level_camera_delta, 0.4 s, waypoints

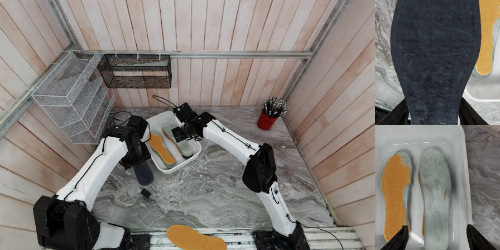R -26 665 495, -29 84 46, 85 1 52, 76. L -209 641 329, -10 98 17, 87 0 50, 62. Camera 801, 0 77 63, 100 0 0

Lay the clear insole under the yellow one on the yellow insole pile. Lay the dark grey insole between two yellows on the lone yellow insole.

R516469456500491499501 L511495524500499500460
